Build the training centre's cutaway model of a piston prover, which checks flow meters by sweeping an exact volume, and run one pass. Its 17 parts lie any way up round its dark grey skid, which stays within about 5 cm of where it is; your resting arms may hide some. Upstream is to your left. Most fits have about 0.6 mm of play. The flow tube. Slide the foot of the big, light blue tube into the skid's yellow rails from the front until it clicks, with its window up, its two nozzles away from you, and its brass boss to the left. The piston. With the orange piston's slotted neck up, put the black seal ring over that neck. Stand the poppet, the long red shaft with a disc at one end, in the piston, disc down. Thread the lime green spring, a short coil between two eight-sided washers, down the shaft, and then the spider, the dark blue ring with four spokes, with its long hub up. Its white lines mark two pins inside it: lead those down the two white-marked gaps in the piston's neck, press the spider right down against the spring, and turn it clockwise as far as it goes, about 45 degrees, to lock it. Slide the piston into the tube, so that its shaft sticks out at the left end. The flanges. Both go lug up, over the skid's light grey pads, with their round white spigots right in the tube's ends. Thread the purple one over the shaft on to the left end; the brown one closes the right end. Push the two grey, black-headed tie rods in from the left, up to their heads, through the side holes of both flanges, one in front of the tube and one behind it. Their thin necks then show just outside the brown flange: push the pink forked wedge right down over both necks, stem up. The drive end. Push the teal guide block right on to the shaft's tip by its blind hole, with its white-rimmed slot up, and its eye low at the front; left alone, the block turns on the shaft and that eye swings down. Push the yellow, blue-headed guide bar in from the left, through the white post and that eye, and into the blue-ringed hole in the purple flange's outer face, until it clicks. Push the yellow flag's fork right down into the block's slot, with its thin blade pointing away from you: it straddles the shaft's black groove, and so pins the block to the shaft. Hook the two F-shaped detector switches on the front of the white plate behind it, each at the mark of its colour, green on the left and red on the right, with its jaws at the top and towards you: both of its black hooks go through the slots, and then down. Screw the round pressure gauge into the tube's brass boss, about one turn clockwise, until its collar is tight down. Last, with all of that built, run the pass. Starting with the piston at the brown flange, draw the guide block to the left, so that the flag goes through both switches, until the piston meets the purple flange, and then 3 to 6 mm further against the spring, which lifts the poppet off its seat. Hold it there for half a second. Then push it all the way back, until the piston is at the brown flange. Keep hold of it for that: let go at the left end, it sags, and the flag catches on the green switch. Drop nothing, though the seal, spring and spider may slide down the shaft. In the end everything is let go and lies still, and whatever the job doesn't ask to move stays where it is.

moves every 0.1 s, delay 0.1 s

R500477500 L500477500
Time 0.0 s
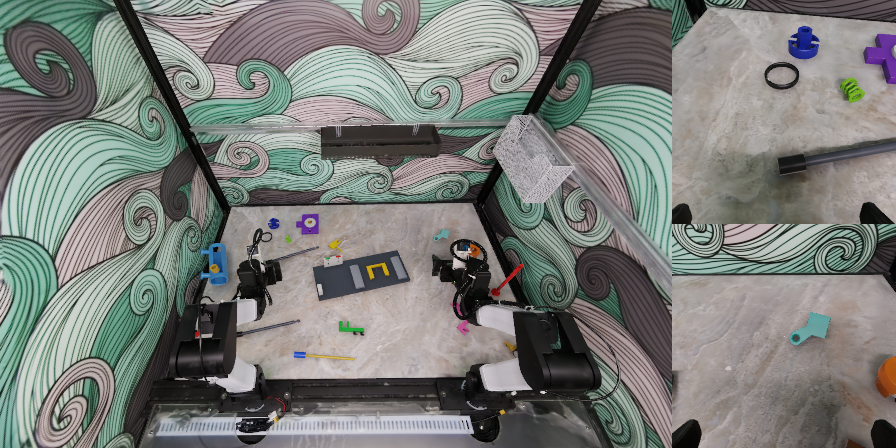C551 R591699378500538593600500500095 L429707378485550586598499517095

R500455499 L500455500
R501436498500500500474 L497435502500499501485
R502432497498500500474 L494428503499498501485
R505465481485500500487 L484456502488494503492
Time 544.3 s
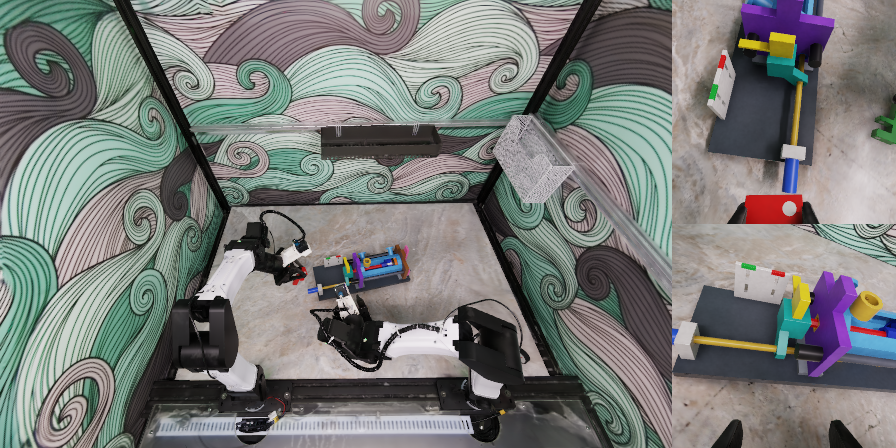C551 R506700340495548588594474520048 L472691360570568519533492406029

R501502500 L543493522510505478490
L544494522511505477490
L545493524512505477490
L542492523512505477490
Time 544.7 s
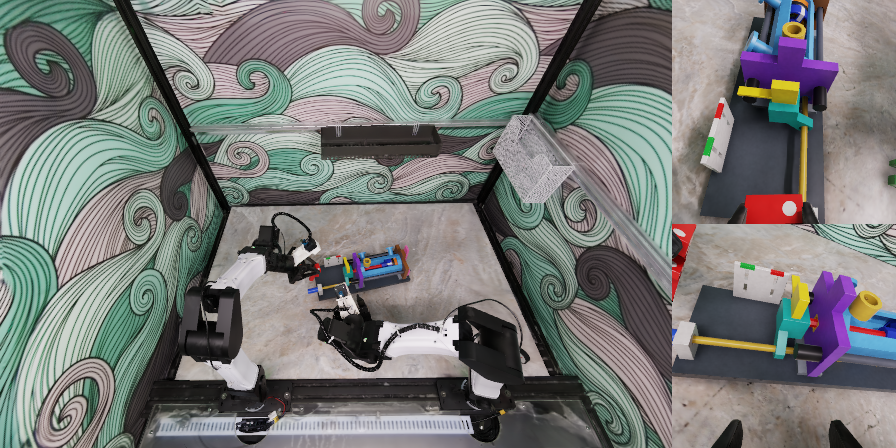C551 R506700341495548588594473520048 L482695365580557520529492405029

L539492522512505479490
L533489519512505481490
L529486517511505483490
L525486514510505485490
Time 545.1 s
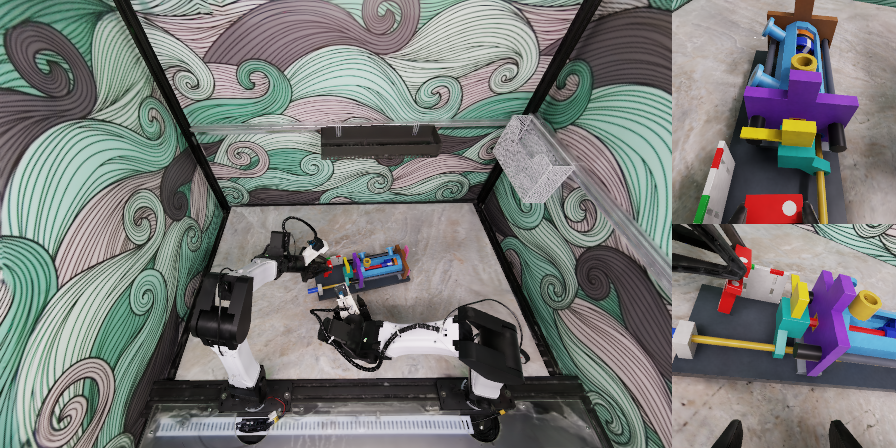C551 R506700341495548588594473520048 L491699371587544522527494404029

L520485509509505488490
L517487506508505489490
L516488503507505491490
L515491502506505491490
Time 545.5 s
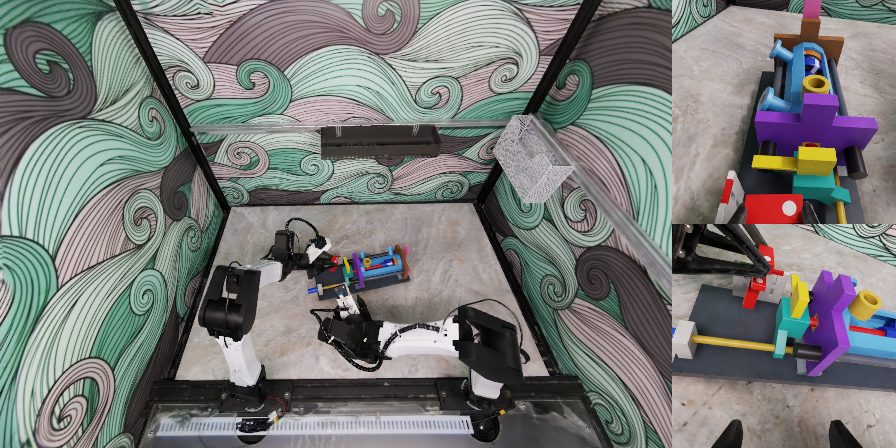C551 R506700341495548588594473520048 L495699375590536523526497404029

L515493501505505492490
L514493501505505492490
L514493501505505492490
L512491499504505493490
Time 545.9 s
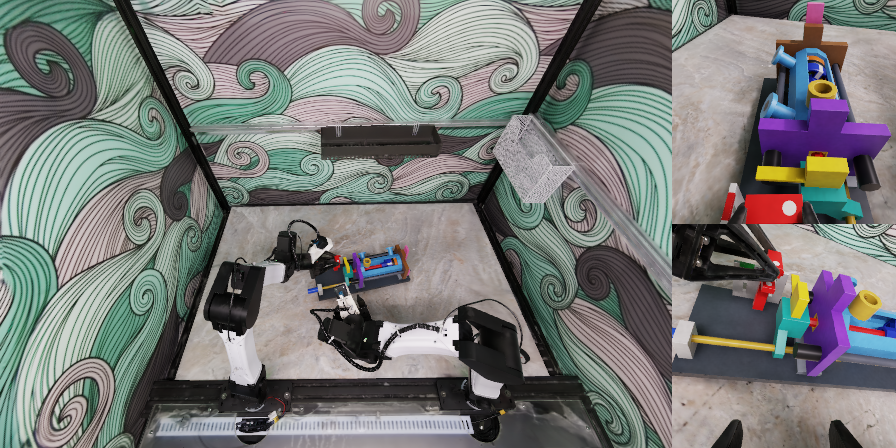C551 R506700341495548588594473520048 L497701376592532524526498403029

L510489498504505494490
L509488497504505495490
L508488496504505496490
L508489496503505496490
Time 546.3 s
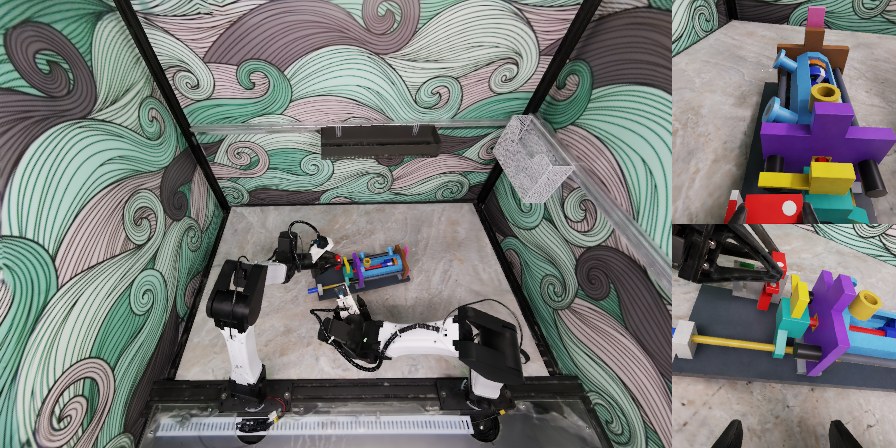C551 R506700341495548588594473520048 L498701377592530524525498403029

L508489496503505496490
L507490497503504497490
L504492499503503498490
L502495501
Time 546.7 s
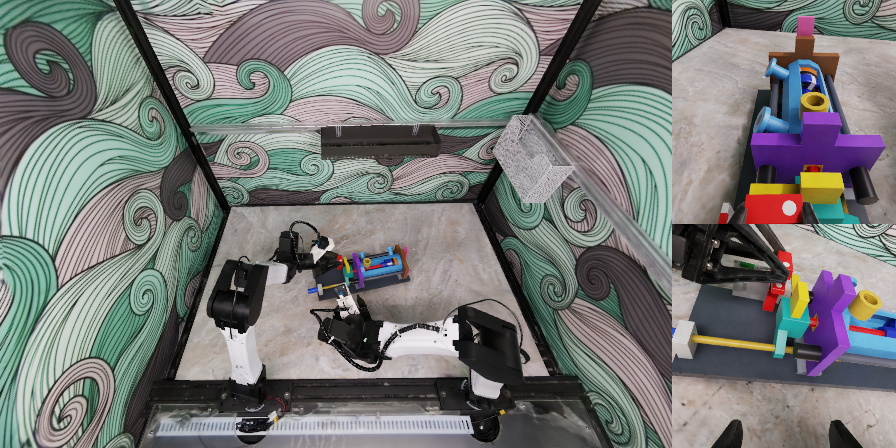C551 R506700341495548588594473520048 L500699376594527521522499402029

L500496502
L500497503
L500498502
L500499502
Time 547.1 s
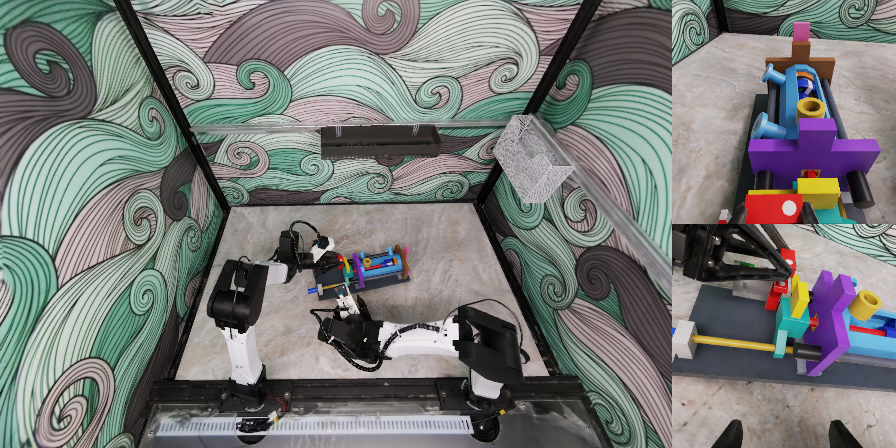C551 R506700341495548588594473520048 L500698376595526520521500402029

hold
hold
hold
hold
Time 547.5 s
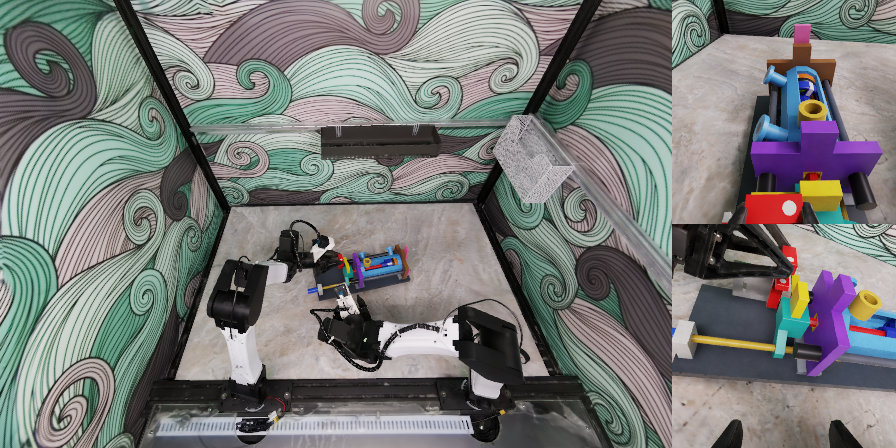C551 R506700341495548588594473520048 L500698376595526520521500402029

hold
L497502501
L495504503500499500490
L494506504
L496506503
L496504504
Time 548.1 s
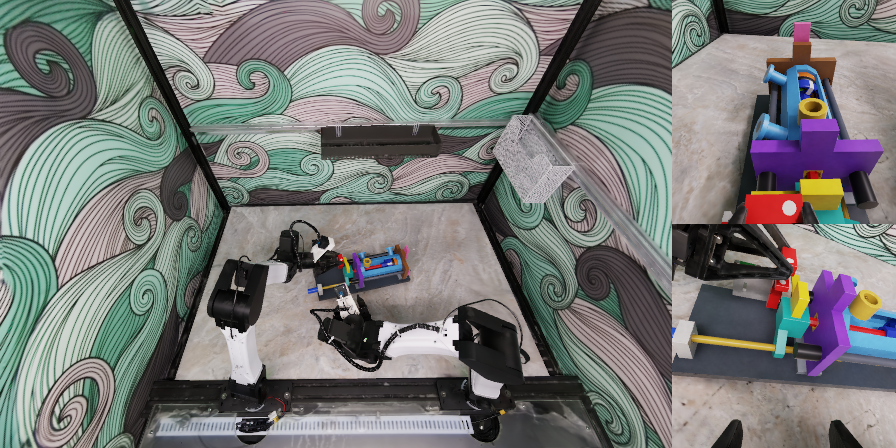C551 R506700341495548588594473520048 L500699376594526520520500402029

L497501505
L497500504
L497501503
L496502501
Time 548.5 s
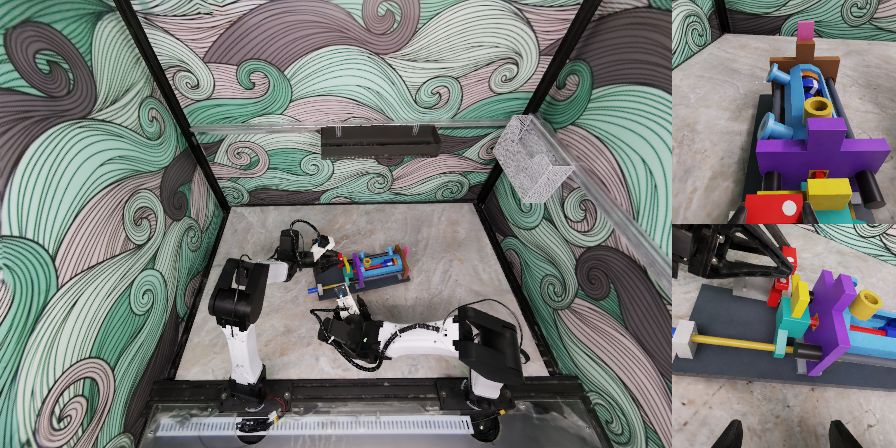C551 R506700341495548588594473520048 L500699377594526520521501402029

L497502501
L497502501
L497502501
L497502501
L498501500
hold
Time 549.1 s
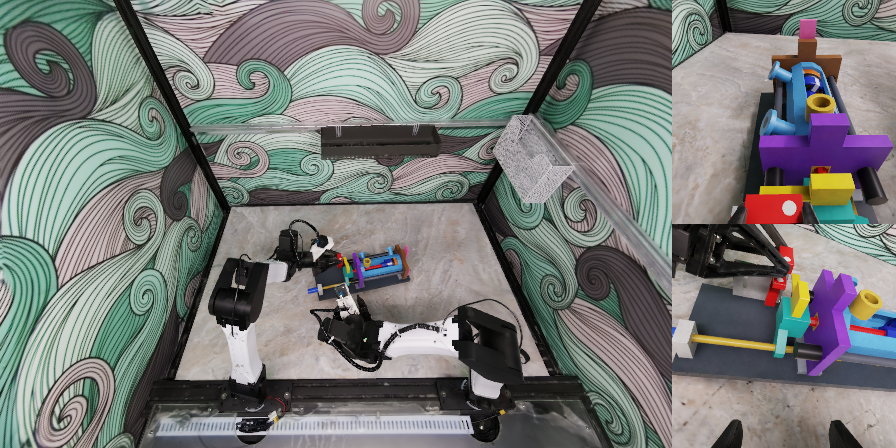C551 R506700341495548588594473520048 L499699378594526520521500402029

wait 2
L499500501
L498500502501499499490
L498500502
L499500502
L499501502
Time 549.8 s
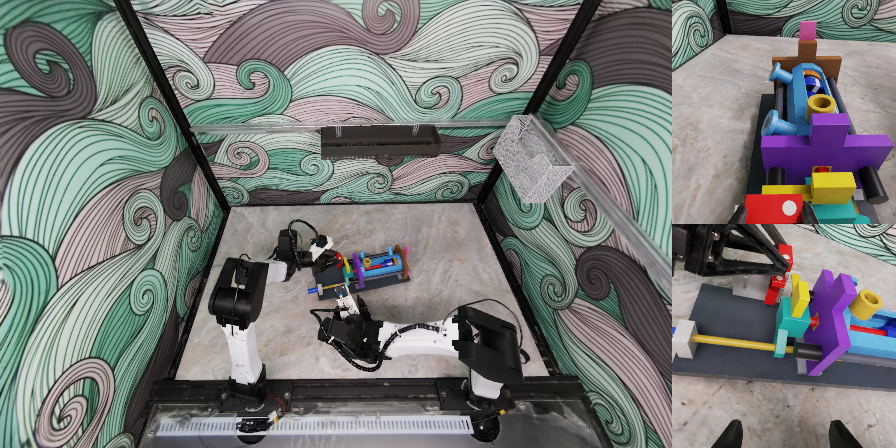C551 R506700341495548588594473520048 L499699378595525520521501402029

L499501503
L499500504
L500500505500500500490
L500500505
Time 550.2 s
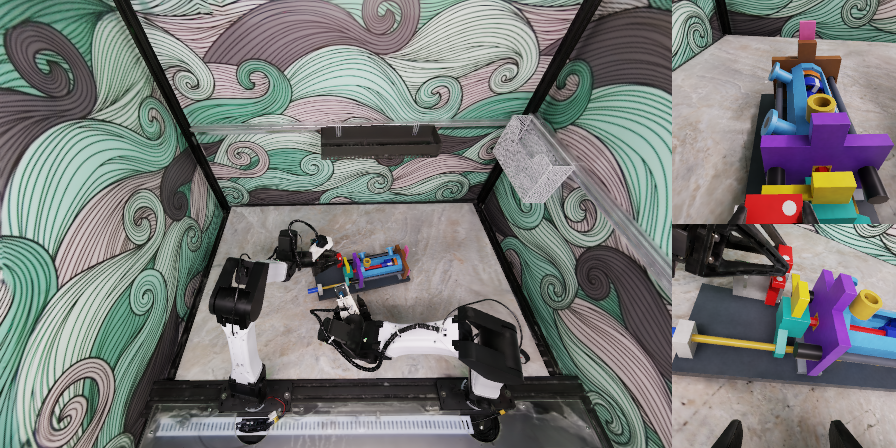C551 R506700341495548588594473520048 L499699378595525520520501402029

L499500504
L499500503
L499499502
hold
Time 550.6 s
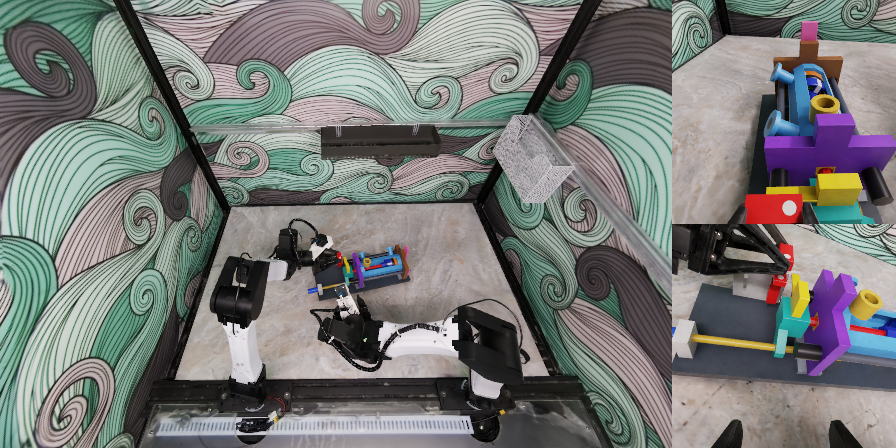C551 R506700341495548588594473520048 L499699379595525519520500402029

hold
hold
L498500504
L497499506
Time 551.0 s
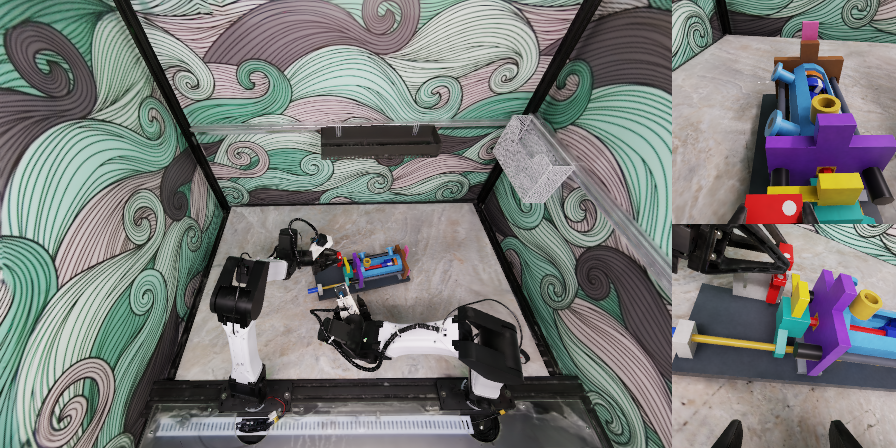C551 R506700341495548588594473520048 L499699379595525519520500402029

L498499507
L499499507
L499499505
L499499503
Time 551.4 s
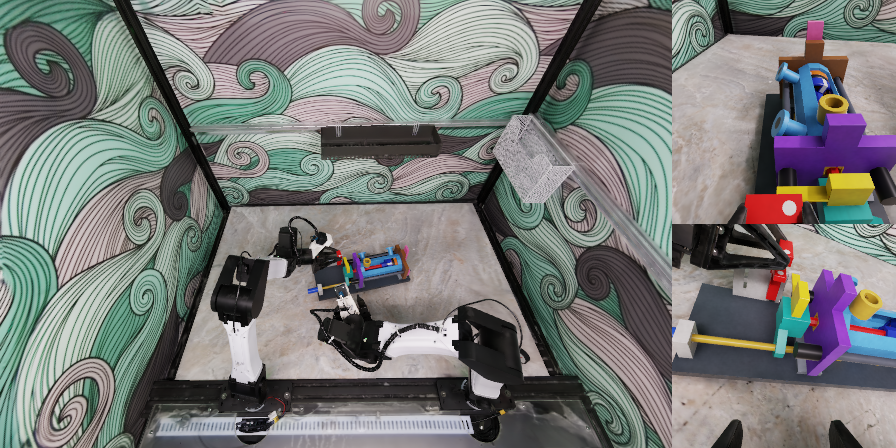C551 R506700341495548588594473520048 L499699381595525519520500402029

L499499502
L500499502
L500499502
L499499502
L500499502
L500500502
L499499502
L500499502
L500499502
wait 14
L500502501
L500505501
L501508500
L502510499
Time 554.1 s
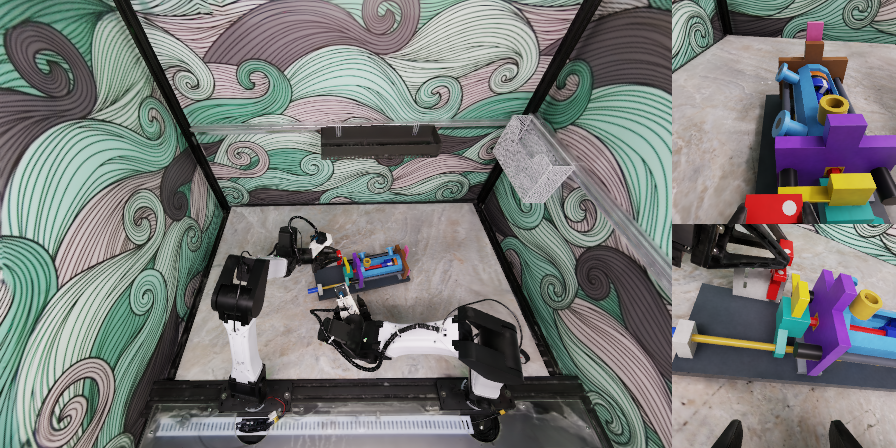C551 R506700341495548588594473520048 L499699381595524519519500402029

L503510498
L502510498
L502510498
L502510498
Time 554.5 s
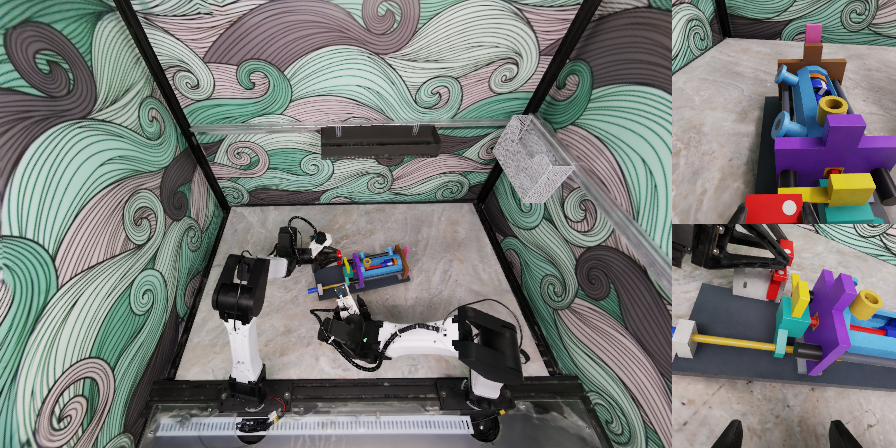C551 R506700341495548588594473520048 L499699381596523518519500402029

L502510498
L502510498
L502510498
L502510498
L502510498
L501511498
L501511498499499502490
L500512498
L499512498498499501490
L499513498497499501490
L498513498496499501490
L498514498496498502490
L499516498495498502490
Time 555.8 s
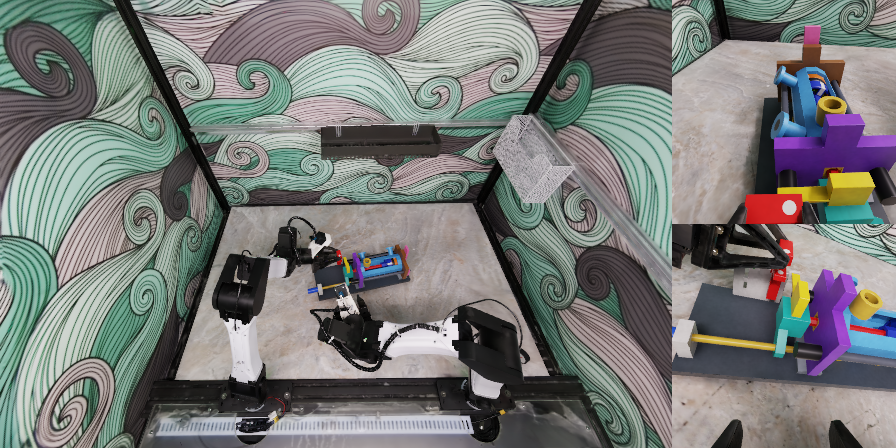C551 R506700341495548588594473520048 L499699381596522518518500402029

L499517498495498502490
L499519497495498503490
L499520497494498503490
L499521497494498503490
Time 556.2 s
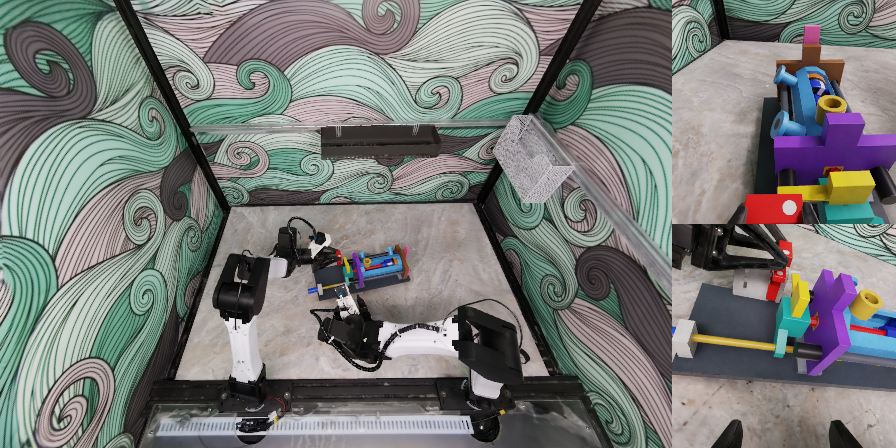C551 R506700341495548588594473520048 L498700381596522517518499402029

L499518497495498503490
L499516497495498503490
L498516497495498503490
L499516497495498503490
L499516497495498503490
L499516497495498503490
L498516497495498503490
L498516497495498503490
L499516497495498503490
L498516497495498503490
L497513498496498502490
L497509500497498501490
L497505500499499501490
L497502501500499500490
L497502501500499500516
L497502501500499500516
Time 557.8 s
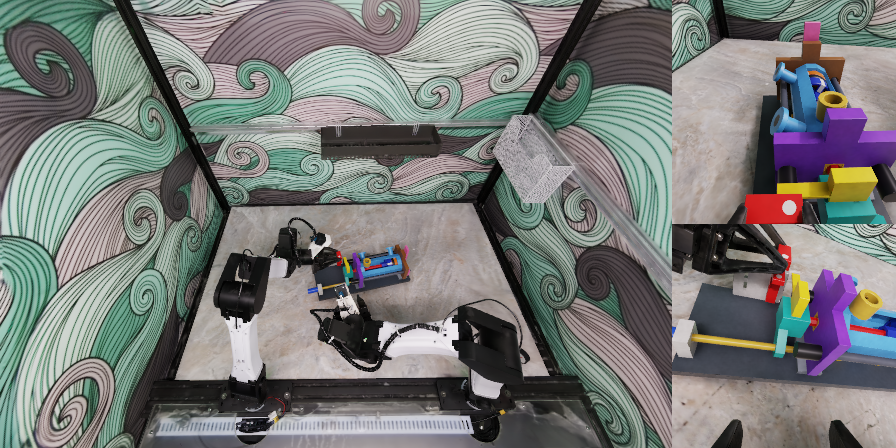C551 R506700341495548588594473520048 L499701381596522517518499402029

L497502501500499500515
L499506495497501500500
L499506495496501500500
L499506495496500500500
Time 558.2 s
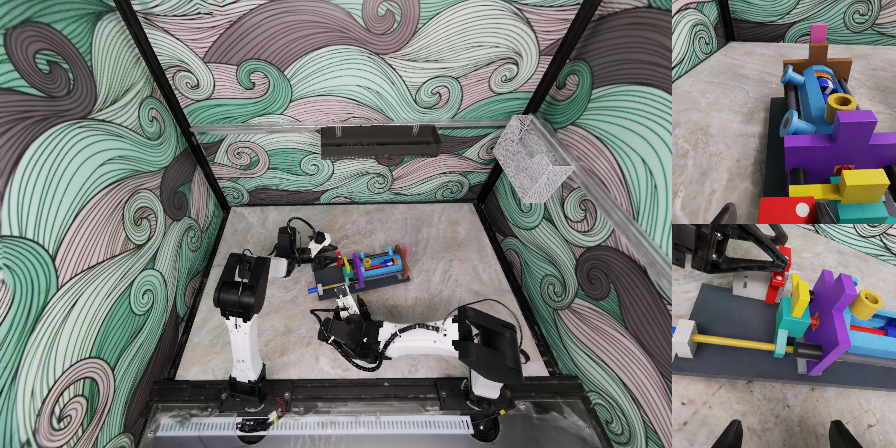C551 R506700341495548588594473520048 L498700383596521519519502402045

L499506495496501500500
L499506495496501500500
L499506495497500500500
L500506496497500501500
L500505496497500501500
L501504496
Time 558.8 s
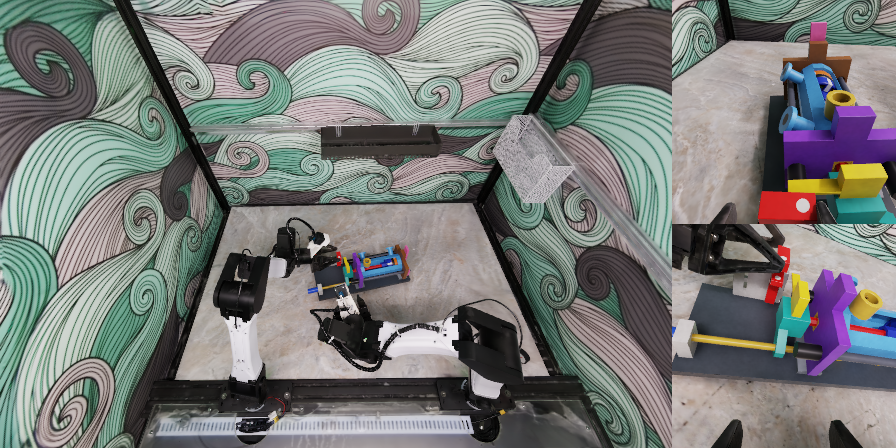C551 R506700341495548588594473520048 L497701382596522519519501402045

L502503496
L502502497
L502501497
L502500498
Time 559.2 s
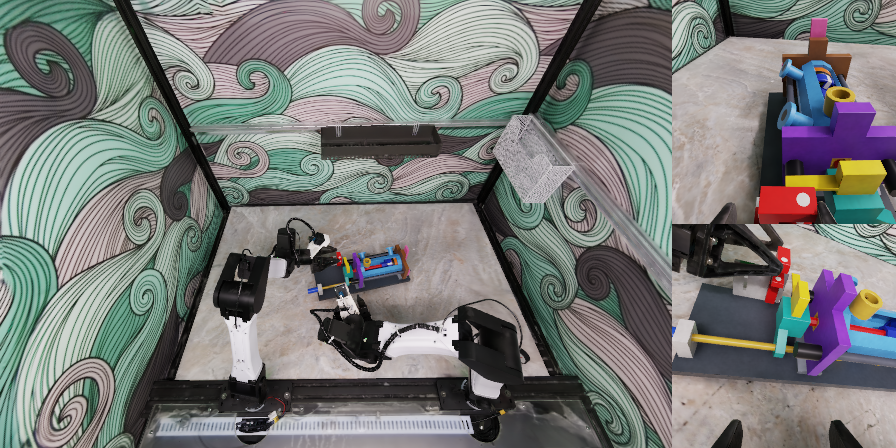C551 R506700341495548588594473520048 L497702382596522519520499402045

L502499498
L502499499
L502499499
hold
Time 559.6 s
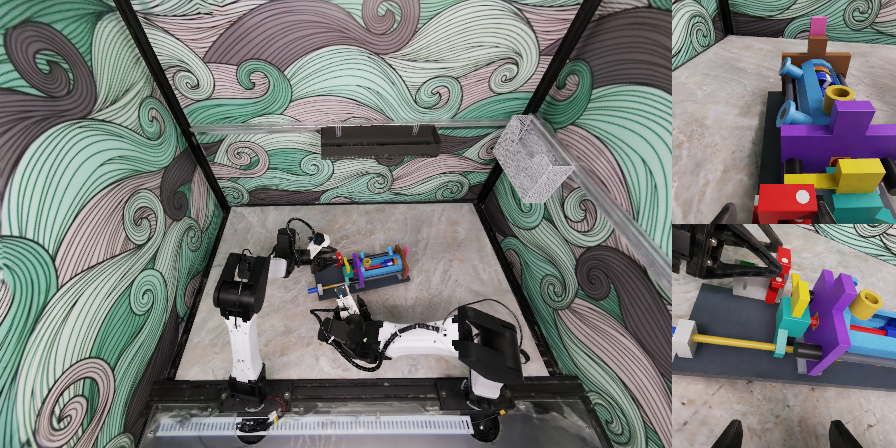C551 R506700341495548588594473520048 L497702382596523519520499402045

R510493509498503502486 L493497499
R520487518496507504486 L486496498
R529480525494511506493 L482493496
R523478519495509506500 L482491496
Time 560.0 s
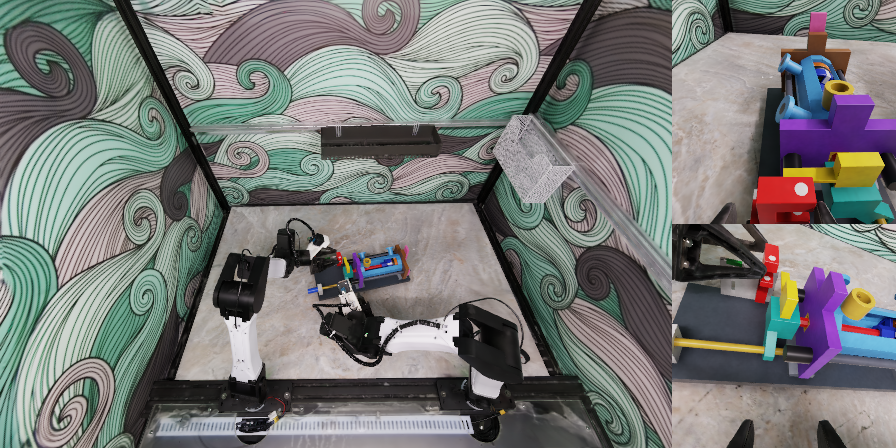C551 R510700344499550587595473517035 L496703381595524519520498402045

R522475516495509508500 L482486494502502498500
R524476516494510510500 L482481492503503497500
R529475518493512510500 L479478492503503497500
R534474521493514511500 L486475487500500500508
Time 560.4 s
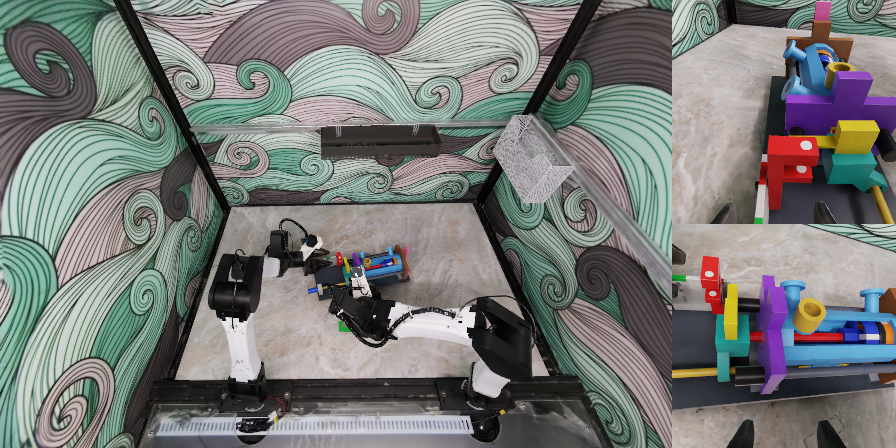C551 R519696351507555583597478507035 L490704381595525520522497402045

R534475519493514512500 L495474483497498502508
R533478515493513511500 L502473480495496504500
R534479513493513511500 L503477483493492507500
R535479512494514511500 L505482483490490509500
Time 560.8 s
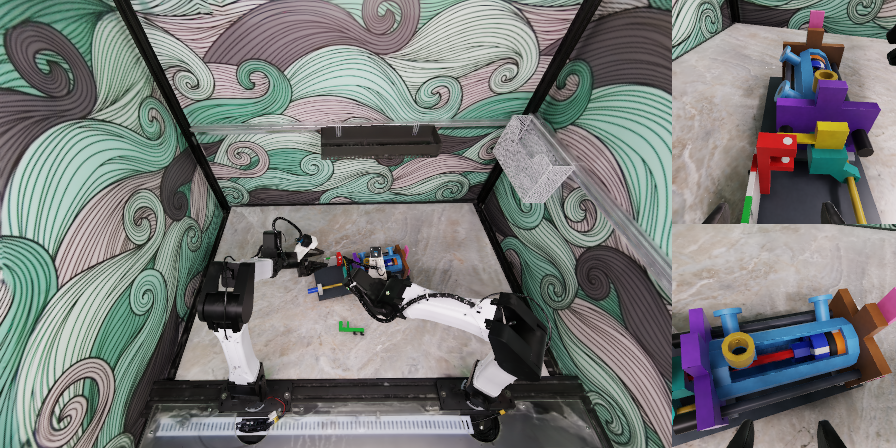C551 R530691359515561578599486492035 L487698377593528522525495403052

R533480509494513511500 L505487484489489509500
R534479508495514511500 L504489484488488509500
R536479507495515511500 L503491484487486510500
R532481505495514511500 L502492486488487509500
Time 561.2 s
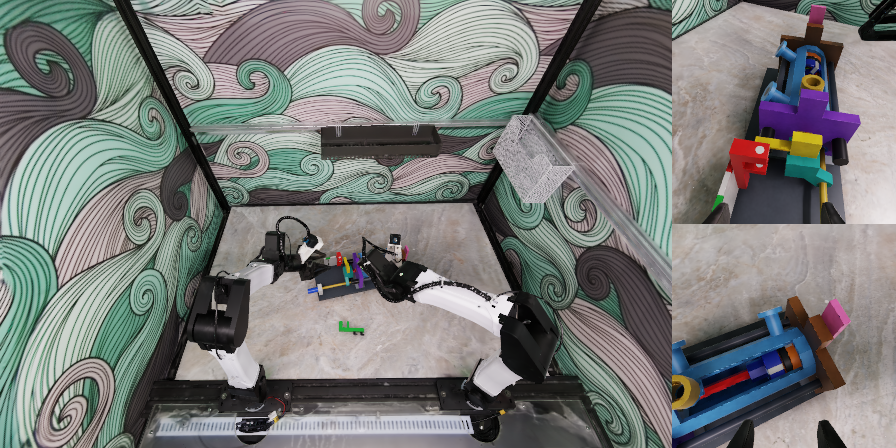C551 R542688364522567571597493477035 L489695371588539527534489406052

R535481503496515511500 L502491485488486510500
R536482501496516512500 L502493484487485510500
R532482500496514510500 L501495485488486509500
R534482499497515511500 L501495484487485509500
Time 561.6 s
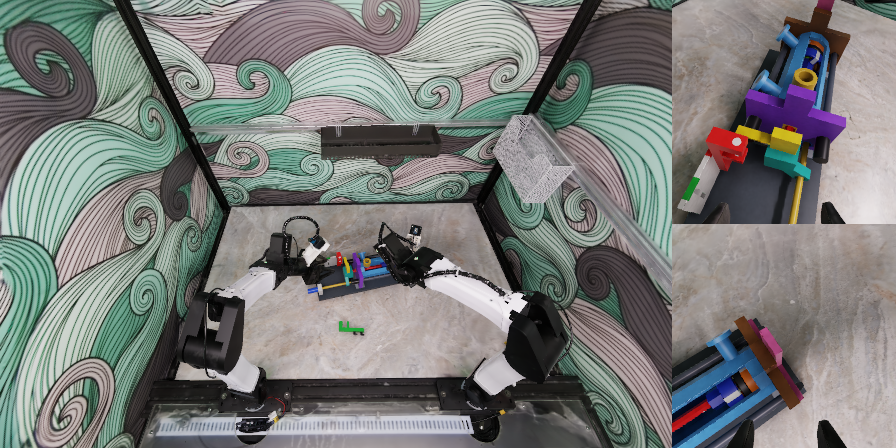C551 R554685367528573563592499461035 L491693365580551531545484412052

R535482497497516511500 L500497484486483511500
R530484496497514510500 L499497486488485509500
R532483495498516510500 L500496485488485510500
R534484493498517511500 L499495485488483510500
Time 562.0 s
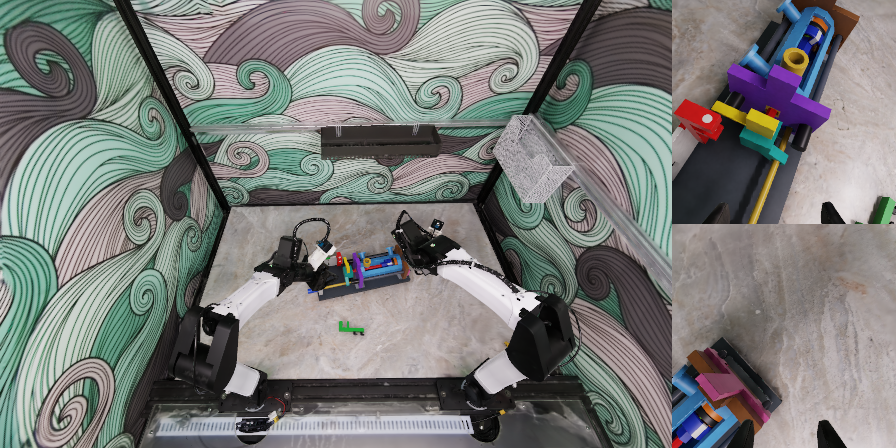C551 R565683369532577555584503446035 L493694359571563532556478420052

R529486492498514510500 L499492490491485509500
R532485490498516510500 L501489489492485509500
R533485488498517511500 L501489489491483510500
R526486489499514509500 L500489492493485508500
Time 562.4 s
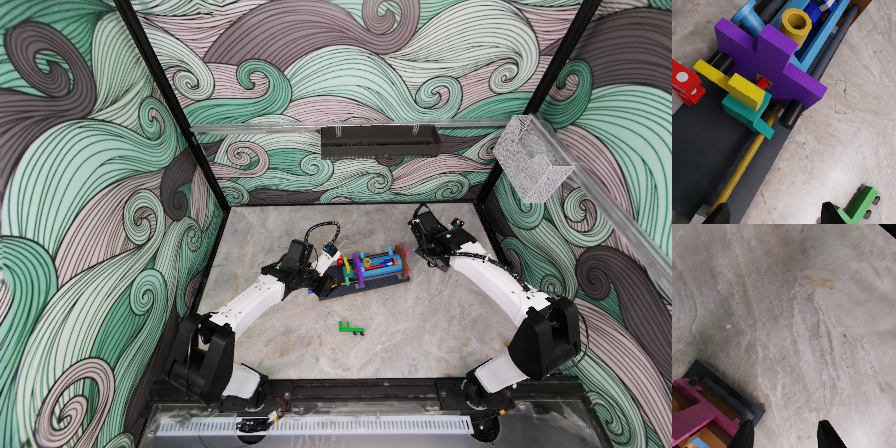C551 R576681368535582546573507432035 L494696353559575531567476430052

R530487486499517509500 L500491489492484508500
R531488483499518510500 L499493487491482510500
R523488486500514509500 L499492491493484507500
R528489483501517509500 L501493489492484508500
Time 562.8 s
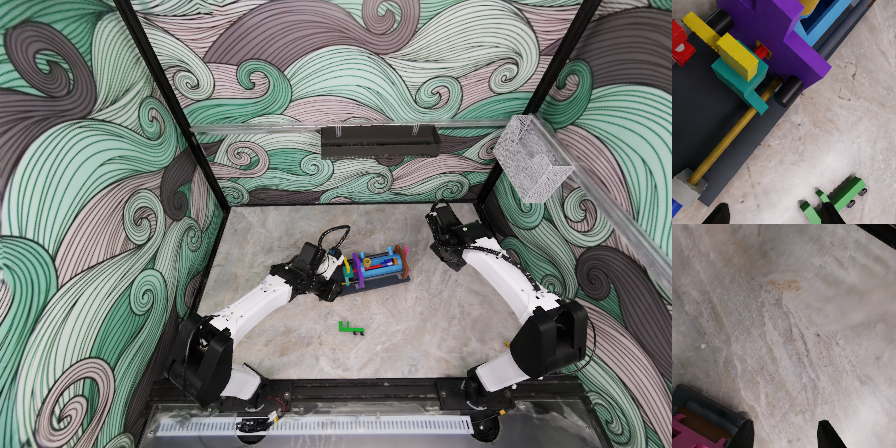C551 R587681365536586537559509420035 L496697348547584528577477441052

R528489481500518510500 L500498487490482510500
R520490484501514508500 L499498492493485508500
R524491481500517508500 L501503488491484510500
R525492478500518509500 L500507484489482512500
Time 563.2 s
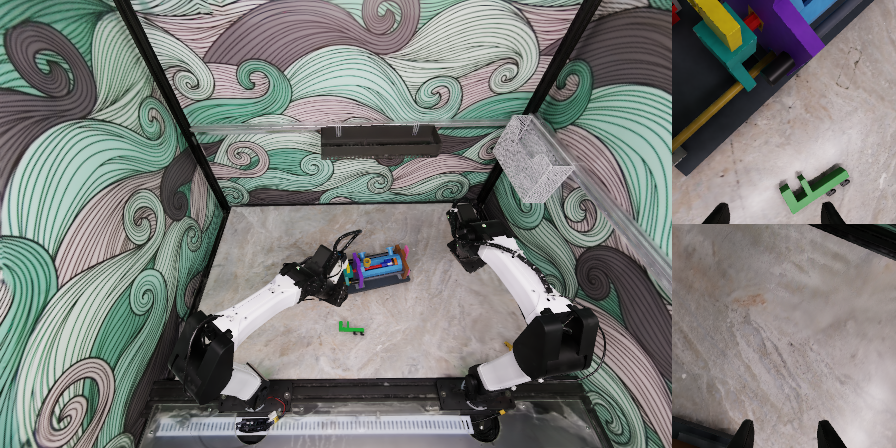C551 R597681362536589529543511411035 L498697342537590524585478451052

R530494473500522510500 L502509482487480514500
R534495469500525510500 L503511479486479514500
R530498466500524510500 L500514478486477515500
R527502464500524511500 L499515477486477516500
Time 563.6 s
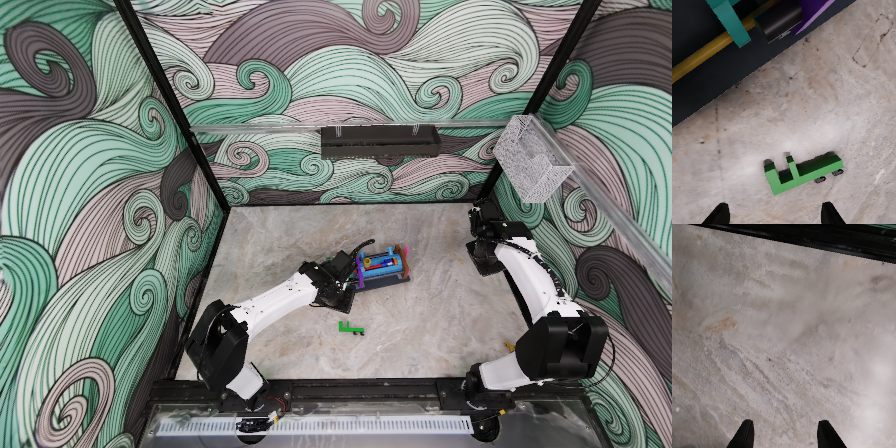C551 R608680356535591520521514403035 L500702336522596515593484467052

R524506461499524511500 L499518476486477516500
R521508460499524511500 L499520476486477516500
R518509460499524510500 L497513485491482512500
R517510459499525510500 L495504492495488508500
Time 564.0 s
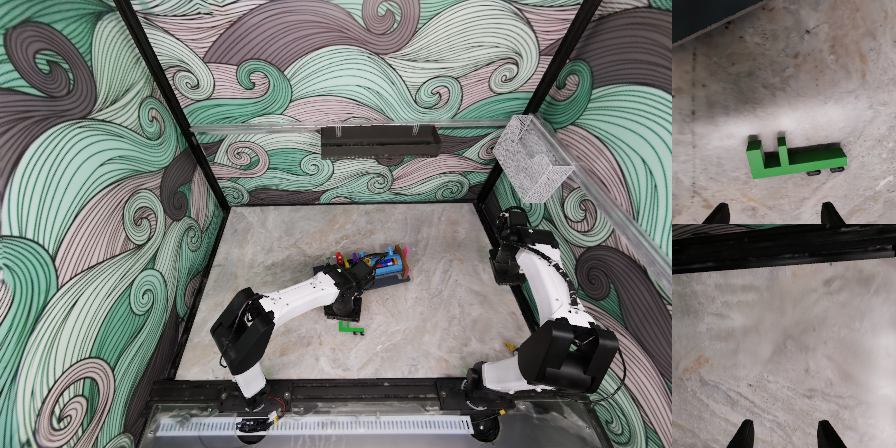C551 R619683346531594511493514401035 L502710328506600502599495485052

R514511459500525510500 L495495499499492504500
R513512458500525510500 L498492501501495502500
R510514458500525509500 L498493502501496501500
R508514459500524509500 L498494502501497501500
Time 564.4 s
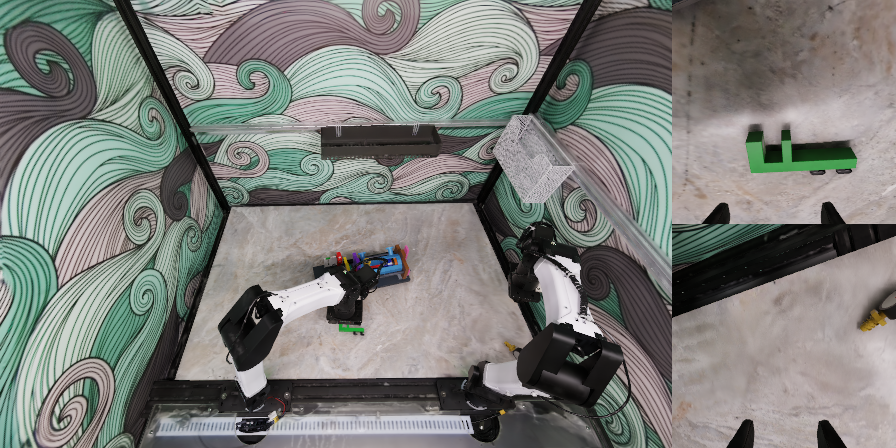C551 R627688334525597503466512407035 L502712326502600499600498491052

R506516460501524509500 L498495502
R505516461502525509500 L498496502
R503518462502525508500 L498497501
R502519464502525507500 L499498501
